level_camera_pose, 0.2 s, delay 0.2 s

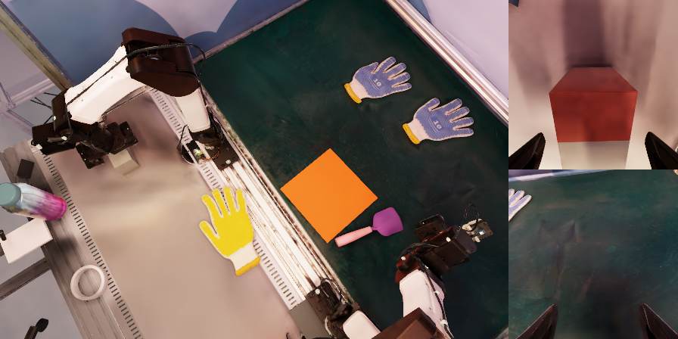R 499 834 85, 69 60 40, 47 4 -88, 80. L -383 833 311, -2 100 9, 85 -3 52, 99. Camera 898, 0 96 29, 100 0 0
R625708271569560540547504412080 L404708328498600509585497552099

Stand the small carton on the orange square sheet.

R611710272554579529541505409060 L404712328496600508585499553099
